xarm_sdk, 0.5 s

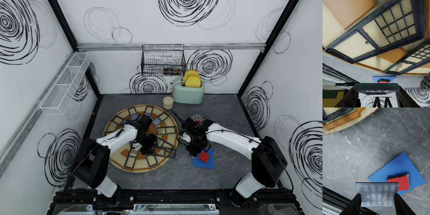R 215 -114 98, 0 1 -100, 65 -76 -1, 51. L 228 103 90, -8 -47 -88, 99 -16 -1, 54. Camera -123 66 885, 64 0 -77, 0 -100 0
right.set_servo_cartesian([214.9, -114.5, 97.9, -179.7, -0.6, 40.7])
right.set_gripper_position(453)
left.set_servo_cartesian([228.0, 103.0, 90.2, -179.5, 28.6, 80.8])
left.set_gripper_position(480)

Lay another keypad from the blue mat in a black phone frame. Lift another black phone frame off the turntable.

right.set_servo_cartesian([211.1, -73.8, 107.7, -180.2, 0.3, 13.3])
right.set_gripper_position(412)
left.set_servo_cartesian([227.8, 103.1, 90.1, -179.6, 28.6, 80.9])
left.set_gripper_position(380)
